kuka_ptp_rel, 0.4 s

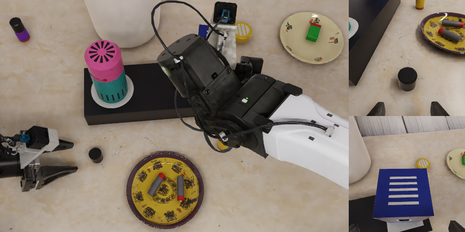R joints 48 91 69 -28 42 38, 353 -84 208, 81 -10 -57, -12 -99 0, 90. L joints 10 97 26 -9 64 78, 234 194 39, 23 -87 -43, -97 -26 1, 45. Camera 3 -2 745, 41 -2 -91, -1 -100 2

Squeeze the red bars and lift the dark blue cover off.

R: PTP_REL {A1 -2.02, A2 3.41, A3 0.42, A4 4.07, A5 -1.06, A6 -1.77}
L: GRIP(46.4)
